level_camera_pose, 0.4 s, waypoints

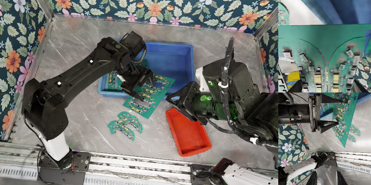R 103 481 175, -56 75 35, 67 66 -34, 23. L 37 658 278, 54 79 -28, 59 -12 80, 68. Camera 824, 2 92 38, 100 -2 0
R526620294444575535567566466023 L509664320554579472559488580068

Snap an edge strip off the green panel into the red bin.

R526620294444575535567566466022 L513658313563571468552492585064
